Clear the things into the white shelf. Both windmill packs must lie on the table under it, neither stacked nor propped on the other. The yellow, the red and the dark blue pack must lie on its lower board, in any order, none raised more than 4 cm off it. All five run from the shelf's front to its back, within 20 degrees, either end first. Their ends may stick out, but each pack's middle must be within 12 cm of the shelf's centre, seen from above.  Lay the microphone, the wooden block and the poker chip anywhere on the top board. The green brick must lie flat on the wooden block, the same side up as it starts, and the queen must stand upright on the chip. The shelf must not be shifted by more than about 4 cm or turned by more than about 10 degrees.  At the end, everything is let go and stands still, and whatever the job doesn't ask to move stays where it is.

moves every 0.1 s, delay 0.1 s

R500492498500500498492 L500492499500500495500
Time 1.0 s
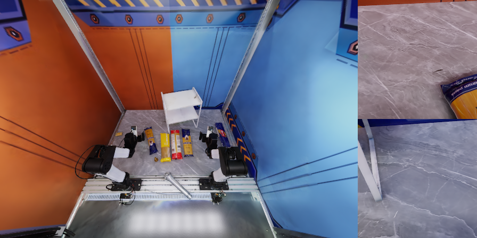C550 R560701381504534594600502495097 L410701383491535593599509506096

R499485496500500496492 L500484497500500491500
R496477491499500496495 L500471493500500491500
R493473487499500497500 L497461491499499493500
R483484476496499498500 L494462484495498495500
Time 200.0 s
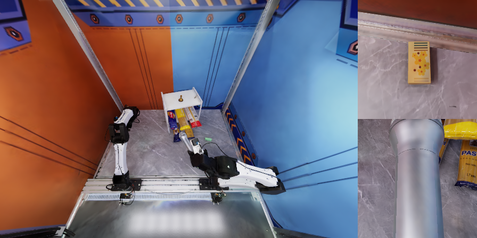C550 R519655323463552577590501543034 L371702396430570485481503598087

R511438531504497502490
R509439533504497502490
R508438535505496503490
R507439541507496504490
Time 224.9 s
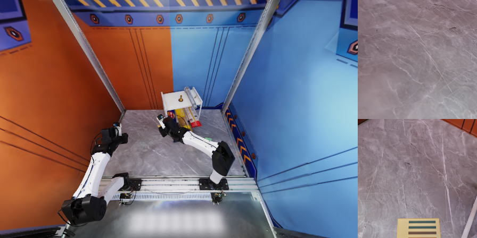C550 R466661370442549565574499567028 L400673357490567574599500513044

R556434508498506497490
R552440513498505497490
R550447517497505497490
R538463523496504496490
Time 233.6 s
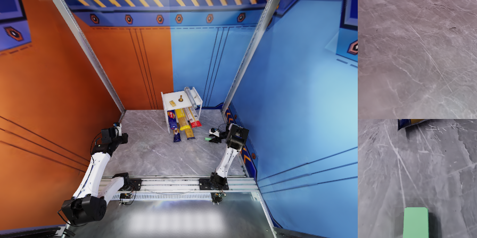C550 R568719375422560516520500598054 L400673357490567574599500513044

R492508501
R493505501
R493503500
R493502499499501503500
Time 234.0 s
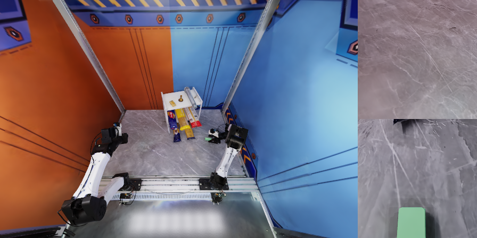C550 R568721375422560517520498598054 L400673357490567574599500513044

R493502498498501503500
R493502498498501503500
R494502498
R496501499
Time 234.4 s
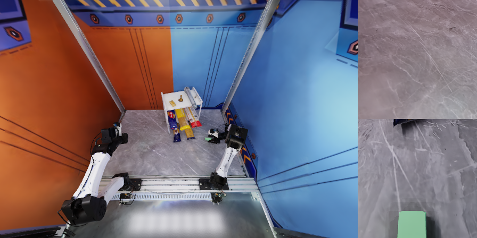C550 R567721375421559517521499598054 L400673357490567574599500513044

hold
hold
hold
hold
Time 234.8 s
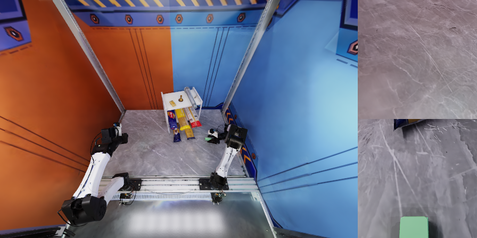C550 R566722375420558517521500598054 L400673357490567574599500513044

R500500499500500500460
R500500499500500500460
R500500500500500500465
R501500500500500499482
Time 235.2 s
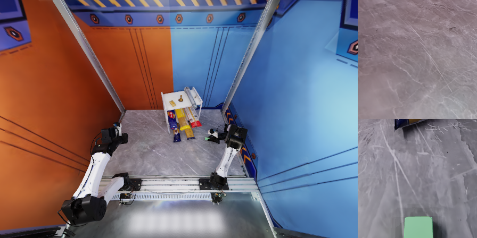C550 R566722375420558517521500598019 L400673357490567574599500513044

R501500500500500499482
R500500500500499499482
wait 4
R500492500501500499490
R500485500
R495469497501503500490
R491454494501506500490
R481437487501512501490
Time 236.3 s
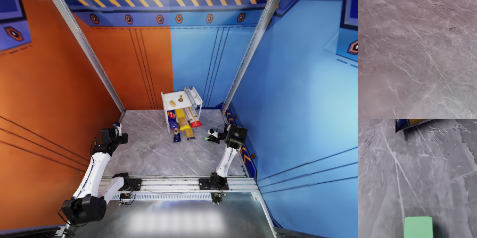C550 R565720374420558517522501598019 L400673357490567574599500513044

R474427484502517502490
R467424481502519503490
R466423483503519504490
R465424488503518505490
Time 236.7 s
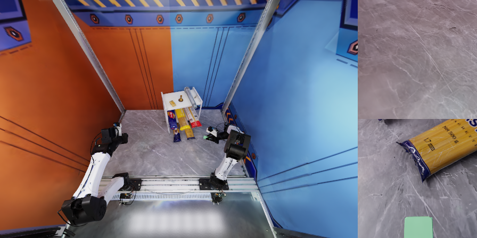C550 R556700367424559528534500594019 L400673357490567574599500513044

R464425491502518505490
R462429498501518506490
R461434503500518506490
R461438514500520505490
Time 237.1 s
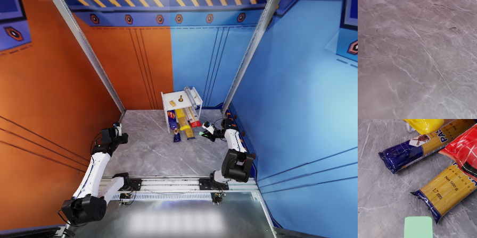C550 R543676362427556540546498589019 L400673357490567574599500513044

R461439524500522504490
R461433537502524503490
R462426544506526502490
R463424547507528502490
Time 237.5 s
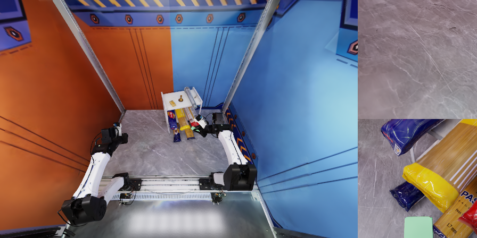C550 R526661365431556545556503582019 L400673357490567574599500513044

R464427549507528503490
R465433550506529503490
R466436550506528503490
R470445547506527503490
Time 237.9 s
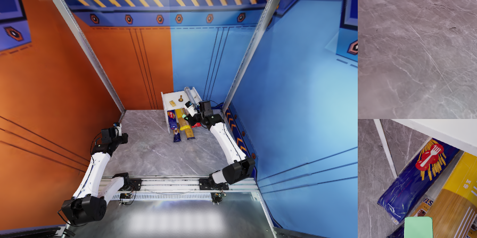C550 R508641377440555558570500572019 L400673357490567574599500513044

R475452545506525503490
R484465539506522503490
R489472534506519503490
R496478526506515502490
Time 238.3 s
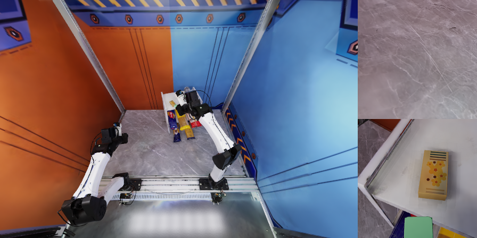C550 R495630388450553568580500560018 L400673357490567574599500513044

R499478521506512503490
R503478515507509503490
R505479511507507503490
R505479508507506503490
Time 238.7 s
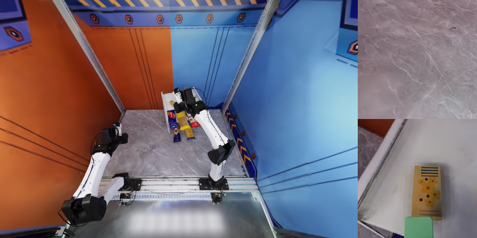C550 R493630393455554571585500553018 L400673357490567574599500513044

R504478508508505503490
R503478508508504503490
R503479509508504503490
R502480508507503503490
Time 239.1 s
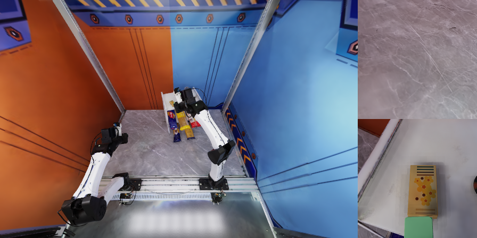C550 R494629393457554573586499551018 L400673357490567574599500513044

R501484507506502503490
R500490505504501502490
R500496504
R500499502
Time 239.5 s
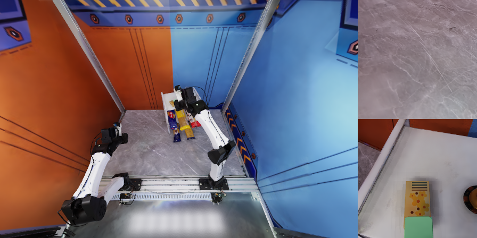C550 R494625394457549576587498550018 L400673357490567574599500513044

hold
hold
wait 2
R495500508
R490500516
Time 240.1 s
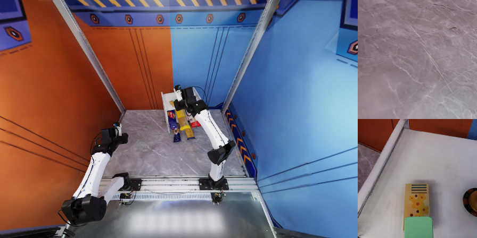C550 R494625395457548577587498549018 L400673357490567574599500513044

R485503524
R483510526497499498490
R486518521496499498490
R490523515495499497490
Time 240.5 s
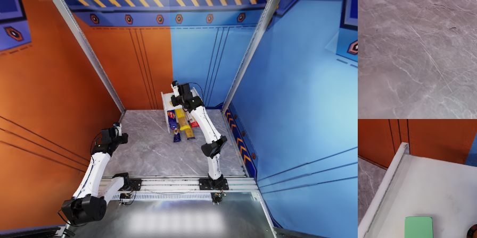C550 R488622405456543579587498549018 L400673357490567574599500513044

R496526504494499497490
R498520500496499498490
R500516497497499498490
R501508495
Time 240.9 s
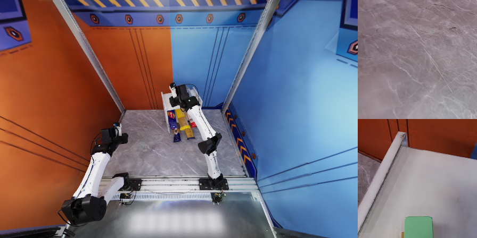C550 R486631409458549576587498549018 L400673357490567574599500513044

R503493493503499502490
R504493491502499502490
R504493491
R502493492
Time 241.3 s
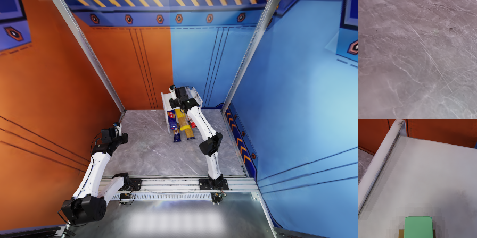C550 R486634409458549576587498550018 L400673357490567574599500513044

R502493492
R502493492
R503493492
R503493492
R503493492
R502493494
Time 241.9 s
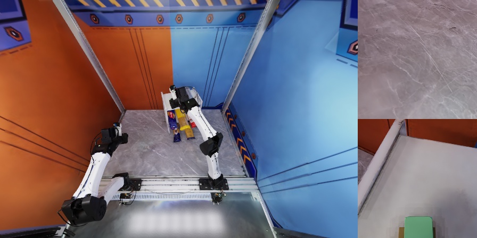C550 R486634408458549576587498550018 L400673357490567574599500513044

R501495496
R500500498
R500502499
R499503499
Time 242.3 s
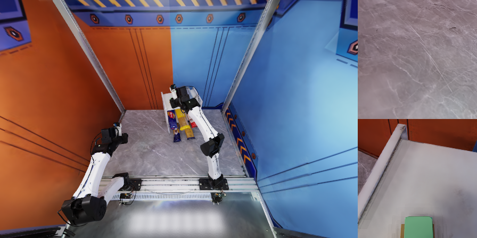C550 R487631407457548577587498550018 L400673357490567574599500513044

R500503499
R500503499
R500502500
hold
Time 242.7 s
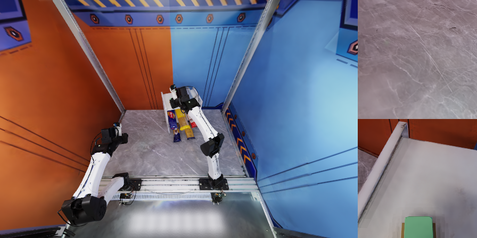C550 R486632407457548576587498550018 L400673357490567574599500513044

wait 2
R500498500
R500498501
R500498501501500500517
R500498500501500500517
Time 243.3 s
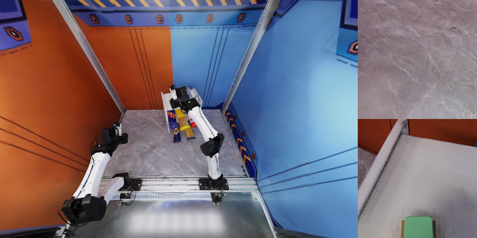C550 R487633407457549576587498550019 L400673357490567574599500513044

R500498500501500500515
R500498501
R500498501
R500498501
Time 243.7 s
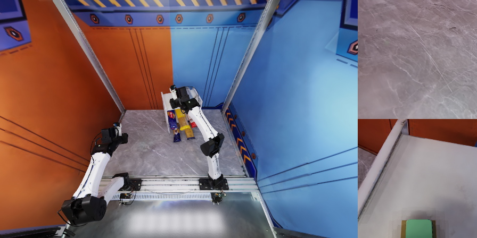C550 R487633407457549576587498550034 L400673357490567574599500513044

R503491495
R507483490
R512475482
R517470475501501500500
R520477473501501500500
R521486475502502500500
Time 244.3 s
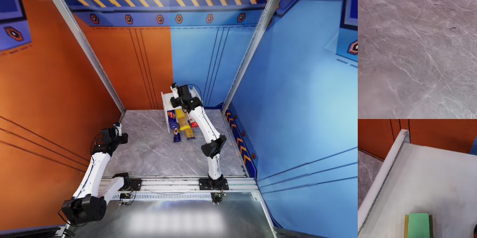C550 R489625403456547577587498550034 L400673357490567574599500513044

R523501478501503500500
R523510484502505501500
R527513487503507501500
R533511487503509501500
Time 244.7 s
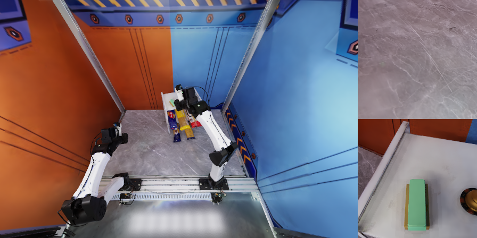C550 R496623392457546578587499549034 L400673357490567574599500513044

R546505480501512500500
R557501474498515499500
R565505468496517498500
R569515463493518497500
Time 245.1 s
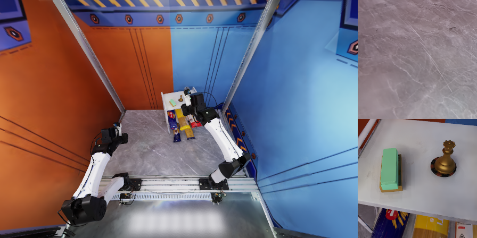C550 R510623384465545582592499540034 L400673357490567574599500513044

R570526460489518495500
R570530460487518495500
R568531462486517495500
R565533461485516496500
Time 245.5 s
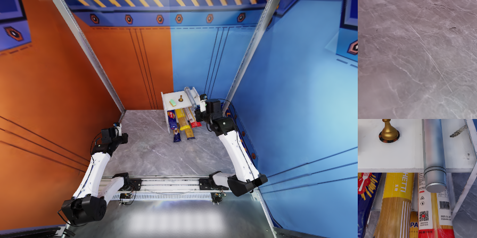C550 R533623370480547586597499524034 L400673357490567574599500513044

R554531466486513496500
R543530470486509497500
R529528478487505497500
R520526484488503498500
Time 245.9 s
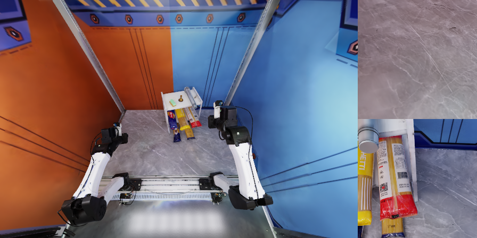C550 R552626359496553585600499506034 L400673357490567574599500513044

R509524492490500498500
R503521496491499499500
R500519499492498499500
R500517500493498499500
